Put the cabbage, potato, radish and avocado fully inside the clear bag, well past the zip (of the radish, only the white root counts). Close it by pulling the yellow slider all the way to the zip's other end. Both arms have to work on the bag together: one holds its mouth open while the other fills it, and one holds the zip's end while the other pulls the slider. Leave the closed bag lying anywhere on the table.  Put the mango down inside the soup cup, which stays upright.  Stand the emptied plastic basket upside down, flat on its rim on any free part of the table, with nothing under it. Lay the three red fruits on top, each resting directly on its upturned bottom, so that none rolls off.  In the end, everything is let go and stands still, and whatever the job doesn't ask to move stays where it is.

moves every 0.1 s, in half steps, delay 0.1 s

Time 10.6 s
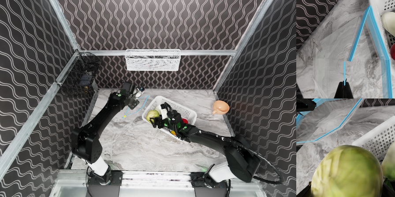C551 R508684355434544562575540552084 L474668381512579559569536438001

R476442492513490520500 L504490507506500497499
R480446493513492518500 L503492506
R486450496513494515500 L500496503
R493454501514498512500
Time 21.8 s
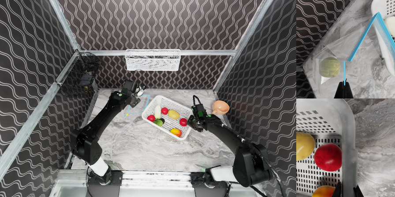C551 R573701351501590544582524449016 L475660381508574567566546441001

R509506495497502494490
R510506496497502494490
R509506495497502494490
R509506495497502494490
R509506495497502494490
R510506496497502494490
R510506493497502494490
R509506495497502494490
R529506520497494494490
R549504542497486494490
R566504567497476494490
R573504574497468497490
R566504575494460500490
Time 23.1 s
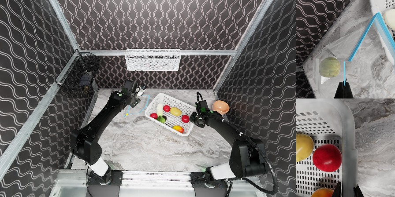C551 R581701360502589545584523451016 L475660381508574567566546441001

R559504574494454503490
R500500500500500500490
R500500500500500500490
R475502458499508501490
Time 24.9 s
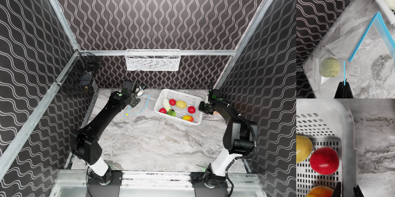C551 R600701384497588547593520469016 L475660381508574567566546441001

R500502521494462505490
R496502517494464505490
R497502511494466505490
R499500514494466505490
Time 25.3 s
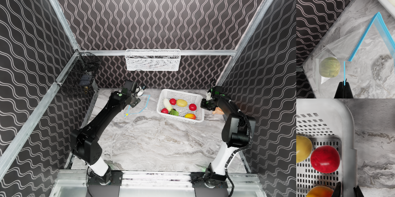C551 R604701390492588547596520479016 L475660381508574567566546441001

R493502504494470505490
R490502501494470505490
R490500498494472505490
R493500501494472505490
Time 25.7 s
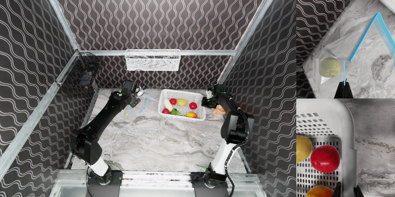C551 R606701393489588546597520485016 L475660381508574567566546441001

R492502500494472505490
R492502500495474507490
R492502500495474507490
R489502497495476507490
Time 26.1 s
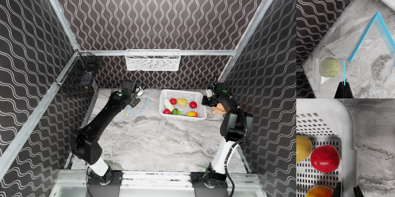C551 R607701396487588545597520489017 L475660381508574567566546441001

R486500491494478505490
R485500487494480505490
R487500485494482505528
R488500487497482506528
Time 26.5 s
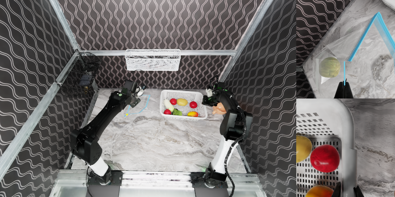C551 R608702396487589543598519492021 L475660381508574567566546441001

R486498494498484507523
R485482511508490509500
R485474519512494510500
R488474522514498509500
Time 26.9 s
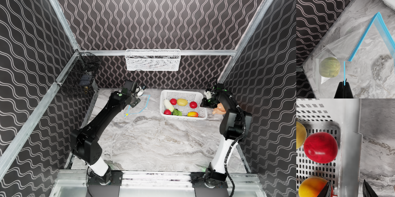C551 R607704392484592537598518497043 L475660381508574567566546441001

R489480518511500509500
R494484514508500506500
R498486513508502503500
R502488511507502502500
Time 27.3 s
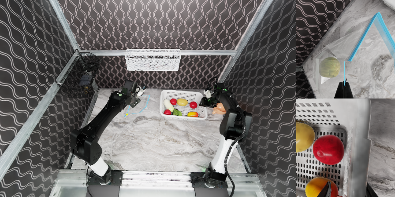C551 R605703393481590539598521499043 L475660381508574567566546441001

R504492507
R503494503
R504496499
R504496499
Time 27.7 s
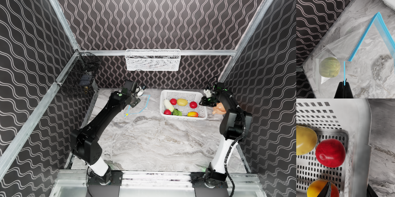C551 R605702395480589541598522500043 L475660381508574567566546441001

R503496497
hold
hold
hold
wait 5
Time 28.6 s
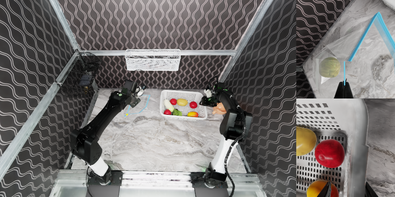C551 R605702395480589541598522499043 L475660381508574567566546441001

hold
hold
R499504499
R499504499
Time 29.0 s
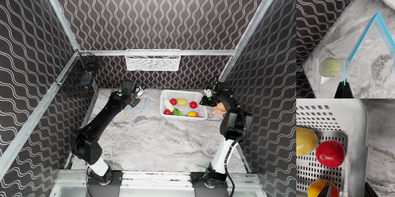C551 R605701395480589542598522499043 L475660381508574567566546441001

R503478492
R505452485
R504418478497500500528
R502388479500500500528
R453404484501488504515
R403440485498476510500
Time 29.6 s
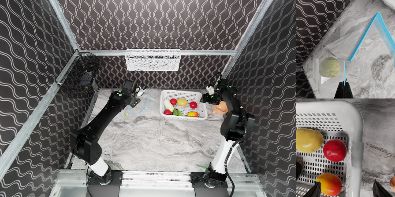C551 R606690394481588543598522499070 L475660381508574567566546441001

R358482486494466517500
R326502496493456520500
R322514500495454521500
R330524503498456521500
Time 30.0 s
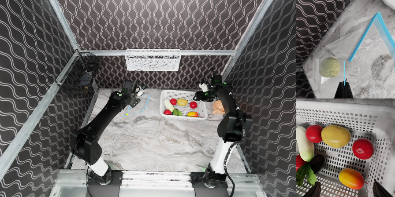C551 R587684392470587539595527514070 L475660381508574567566546441001

R345544505498458521500
R352566510498458518500
R378584514496464517500
R397590512495468513500
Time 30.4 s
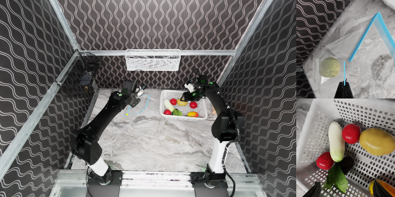C551 R563686392456584533588534532070 L475660381508574567566546441001

R436570510495478510500
R464546508498486507500
R481530506500490506500
R486528505498492504500
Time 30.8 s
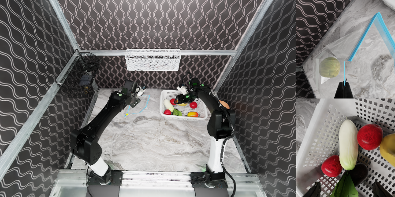C551 R554692393450582528584538539070 L475660381508574567566546441001

R487528504497492503500
R487528501497492503500
R489528502497494503500
R490520501
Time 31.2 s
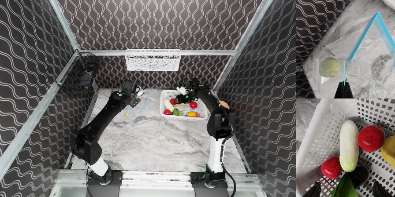C551 R554694393449582527583539541070 L475660381508574567566546441001

R494512500
R494504497
R497502497
hold
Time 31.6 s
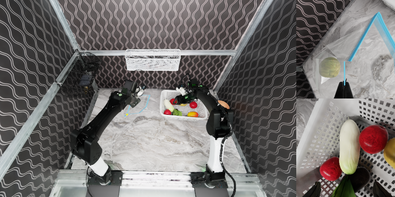C551 R553696394448581526582539542070 L475660381508574567566546441001

hold
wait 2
R492524500507504499500
R483546499517508498500
R473562503526512498500
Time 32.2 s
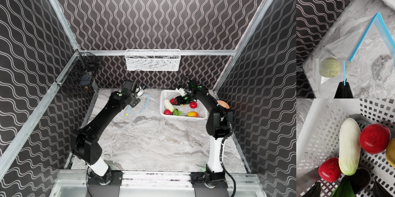C551 R552704391448582523582540541070 L475660381508574567566546441001

R469542525538514498500
R472506561545516499500
R471510564537514499500
R470524559523512498500
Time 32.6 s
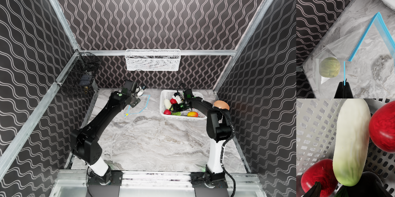C551 R546712392449578536583534544070 L475660381508574567566546441001

R473538551513510499500
R488534538506510497500
R499524523502510496500
R505512512497508494500
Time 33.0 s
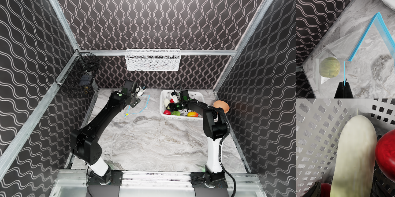C551 R542716397448575541583533545070 L475660381508574567566546441001

R507510507497508494500
R507508507497508494495
R507508507497508494495
R507508507497506494492
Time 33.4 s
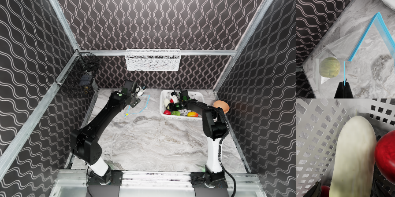C551 R542716398449575542584532544066 L475660381508574567566546441001

R506506503499504496492
R506502500499502499492
R503498497499500499492
R502498496499500501492
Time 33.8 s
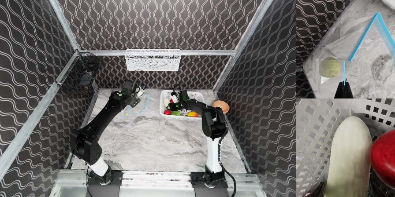C551 R543718398451577542585531542055 L475660381508574567566546441001

R501498499499500501492
R500496500500500500492
R500496500501500501492
R501496501501500501492
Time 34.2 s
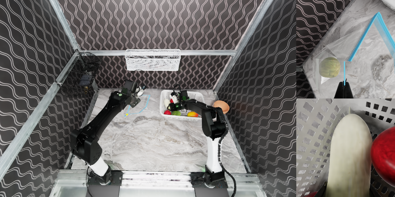C551 R543718398452577542585531542048 L475660381508574567566546441001

R500494503501500501492
R500494503501500501495
R500496503501500501495
R500494503501500501506
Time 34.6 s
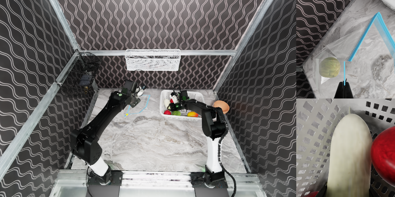C551 R543718398452577542585531542047 L475660381508574567566546441001

R500496503
R500496503
R500496503
R500496503
R499494501
R499496501
R499496501
R499496501
R499496501
R499496501
R499496501
R499496501
R500464506 L508500490
R499430511 L516500482
R499384514 L524500476
R498350515 L524500470
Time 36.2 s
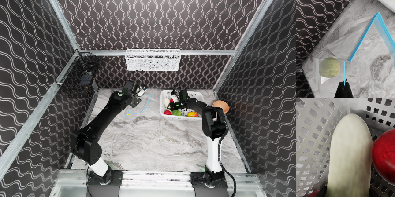C551 R542714399451577541585531542047 L477660380509574567566546440001

R499328501500502503500 L510500475
R496316487497506503500 L497502481
R484318458487514512500 L487502485498494504499
R472328436479522519500 L486504488498496504499
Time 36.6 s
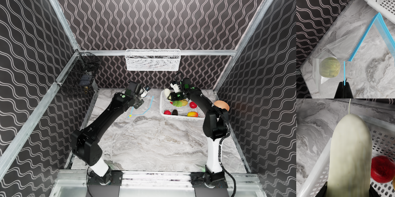C551 R541685405450574546585533541047 L481660378510574567565546440001

R443368398466532537500 L486504488498496504499
R415402374455540552500 L486506488
R402434362449546563500 L489504488
R398448373450552567500 L492504491
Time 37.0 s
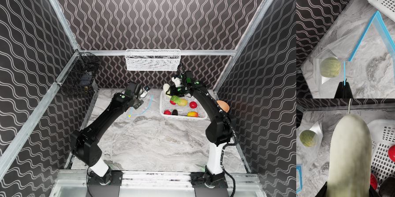C551 R530667388443571542581555519047 L480660377508574567566546441001

R399448392456556570500 L496504496
R398438406461560573500 L499504499
R398428414464562576500 L499504499
R399422419467566576500
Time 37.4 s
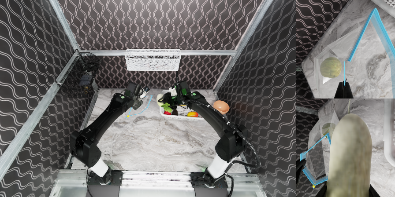C551 R516665369434564539565575486047 L479660377507574567566547441001

R414418435468560569500
R426420448471554564500
R458434484484542547500
R484456506494530529500
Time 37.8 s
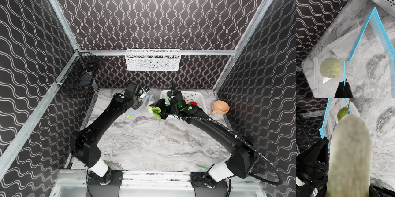C551 R501656354426551543535584459047 L479660377507574567566547441001

R502470520501522516500
R505478520507516507500
R506480516510512505500
R505480514511508503500
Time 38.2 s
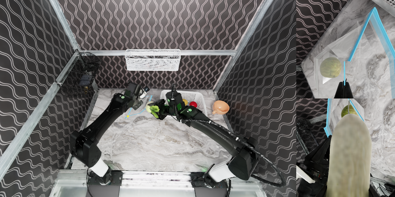C551 R499653354426548547524584452047 L479660377507574567566547441001

R504484510511506503500
R503486506507502502500
R501490501
R500494500
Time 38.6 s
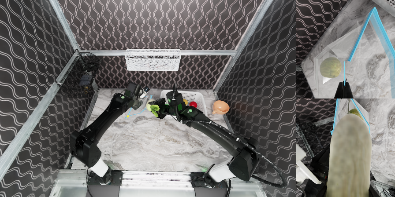C551 R500652356427545551521586454047 L479660377507574567566547441001

R500496500
R499496499
hold
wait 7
L492500510
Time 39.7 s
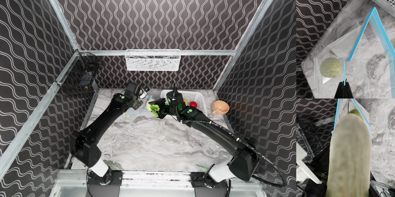C551 R500652356427545551522586455047 L479660377507574567566547441001

L486500518
L479500524
L474498531
L482498527
L495498524
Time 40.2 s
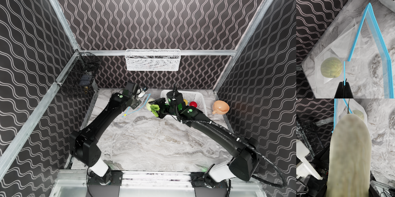C551 R500651356427545551522587455047 L475660378507575566566546441001

L505498520
L506498519
L506496519
L505498520
